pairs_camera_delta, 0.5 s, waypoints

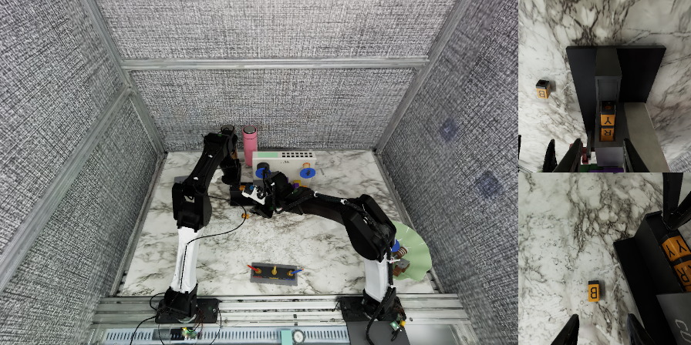R -21 138 917, -68 27 69, 30 -75 59, 41. L -89 41 955, 27 60 75, 1 -78 62, 36. Camera 887, -1 -63 -78

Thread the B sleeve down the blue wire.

R: position x=-11 y=+16 z=+7 rotation rx=-1.7 ry=-1.4 rz=-2.3 grip=+1 | L: position x=+0 y=+0 z=+1 rotation rx=+0.2 ry=-0.2 rz=-0.3 grip=-1
